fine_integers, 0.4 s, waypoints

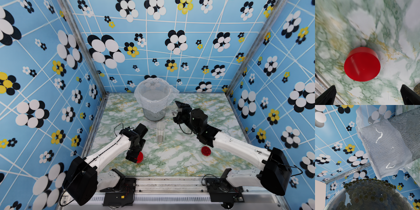R 348 -24 295, 85 50 -16, -32 25 -91, 64. L 163 202 76, 4 -2 -100, 94 -34 4, 92. Camera -118 77 881, 64 0 -77, 0 -100 0
34769,-2375,29518,-13229,11463,-4762,6406,16322,20216,7585,25353,17866,294,9183

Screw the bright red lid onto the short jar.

33534,1031,32347,-11928,11001,-4636,2277,15493,20765,7204,25489,18215,49,9226
